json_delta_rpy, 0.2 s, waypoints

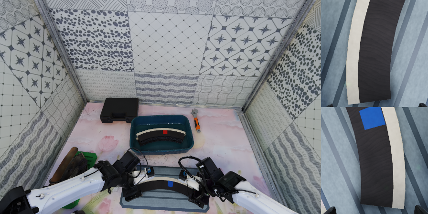R 166 -141 51, 12 36 -93, 92 -39 -3, 79. L 175 109 56, 11 -38 -92, -94 -33 3, 78. Camera -55 14 820, 69 1 -72, 4 -100 2

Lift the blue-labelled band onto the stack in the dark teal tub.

{"right": {"position": {"x": 12.8, "y": 9.0, "z": -13.2}, "rotation": {"roll": 0.0, "pitch": -1.6, "yaw": -1.5}}, "left": {"position": {"x": 9.3, "y": -8.1, "z": -17.1}, "rotation": {"roll": 0.7, "pitch": -0.7, "yaw": 1.8}, "grip": 0.84}}
